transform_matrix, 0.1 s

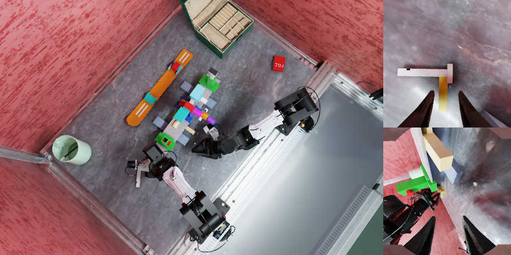R 226 117 65, 59 68 -44, -46 -17 -87, 47. L 354 299 34, 41 28 -87, 63 -78 5, 41. Camera 149 255 1323, 13 -16 -98, -77 -64 0
right matrix: 0.668 -0.460 0.585 0.226 -0.713 -0.170 0.680 0.117 -0.214 -0.871 -0.442 0.065; gripper: 0.047
left matrix: 0.661 0.627 0.412 0.354 0.564 -0.777 0.279 0.299 0.495 0.048 -0.867 0.034; gripper: 0.041

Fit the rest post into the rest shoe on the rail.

right matrix: 0.667 -0.460 0.587 0.226 -0.714 -0.169 0.679 0.117 -0.213 -0.872 -0.441 0.065
left matrix: 0.681 0.615 0.397 0.351 0.546 -0.788 0.283 0.302 0.487 0.024 -0.873 0.021; gripper: 0.042
